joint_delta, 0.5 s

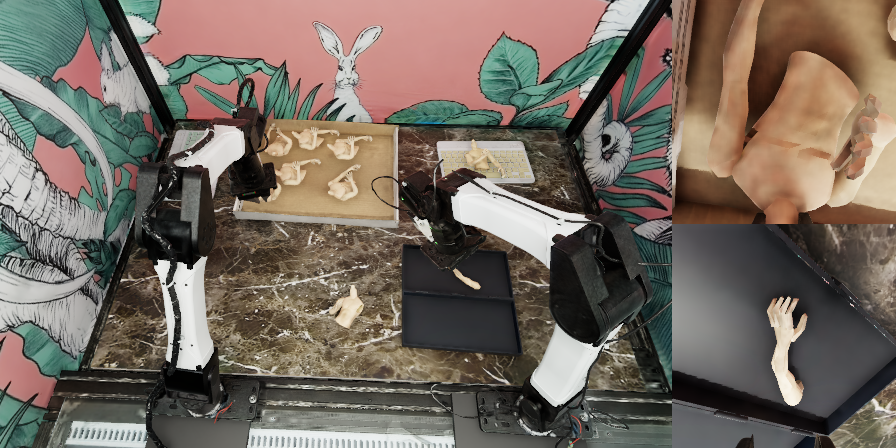R joints 35 105 77 -70 18 -2, 277 -177 86, 5 -34 -94, 60 -74 30, 27. L joints -4 125 99 -58 1 -19, 443 261 53, 12 -4 -99, 24 -97 7, 15. Camera -119 46 831, 54 3 -84, 5 -100 -1

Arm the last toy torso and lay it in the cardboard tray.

R500500500500500500501 L497460544437502505512
